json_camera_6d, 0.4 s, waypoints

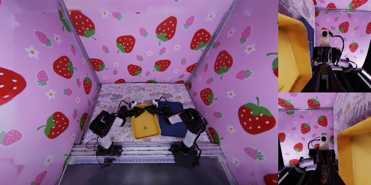R 61 141 832, -95 -23 22, 2 66 75, 10. L 40 159 815, 97 -19 17, 0 -65 -76, 19. Camera 889, 0 -63 -78
{"right": {"position": [0.061, 0.141, 0.832], "rotation": [0.313, -0.717, 0.622, 0.015, 0.659, 0.752], "gripper": 0.010}, "left": {"position": [0.040, 0.159, 0.815], "rotation": [-0.252, -0.732, 0.633, 0.003, -0.654, -0.756], "gripper": 0.019}}

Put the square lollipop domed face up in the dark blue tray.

{"right": {"position": [0.061, 0.140, 0.830], "rotation": [0.313, -0.720, 0.619, 0.013, 0.655, 0.756], "gripper": 0.000}, "left": {"position": [0.040, 0.159, 0.814], "rotation": [-0.252, -0.734, 0.631, 0.002, -0.652, -0.758], "gripper": 0.015}}
